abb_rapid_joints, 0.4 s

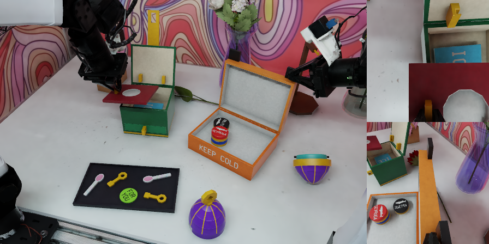R joints -7 96 73 -33 -59 -52, 402 -214 205, 40 81 -41, 90 -45 0, 0. L joints -19 88 72 -52 -3 -20, 342 200 143, 36 -7 -93, 5 -99 9, 6. Camera -243 -130 566, 74 20 -64, 26 -97 0
T_ROB_R: MoveAbsJ [-7.3,96.1,72.8,-33.2,-59.3,-52.0], vmax, fine, tool0;
T_ROB_R: g_MoveTo 0.0;
T_ROB_L: MoveAbsJ [-19.0,88.4,71.9,-51.6,-3.2,-20.2], vmax, fine, tool0;
T_ROB_L: g_MoveTo 5.8;

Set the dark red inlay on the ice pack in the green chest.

T_ROB_L: MoveAbsJ [-21.9,93.6,76.4,-49.7,-6.6,-26.6], vmax, fine, tool0;
T_ROB_L: g_MoveTo 0.0;
